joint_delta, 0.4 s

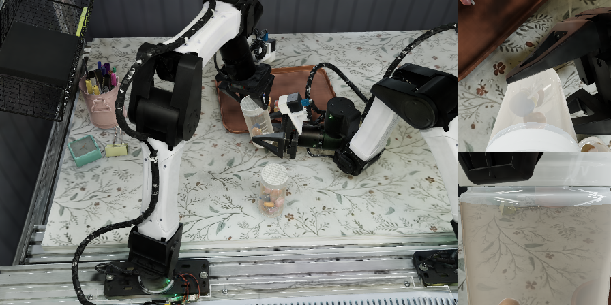R joints 37 132 50 80 -40 -1, 325 82 70, 22 98 -2, 98 -22 0, 53. L joints -25 109 101 -75 16 8, 331 101 154, 0 -28 -96, -56 -79 24, 55. Camera -399 182 861, 64 -3 -77, -4 -100 0

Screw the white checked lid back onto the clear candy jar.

R500496501494478505460 L500500498503499515459
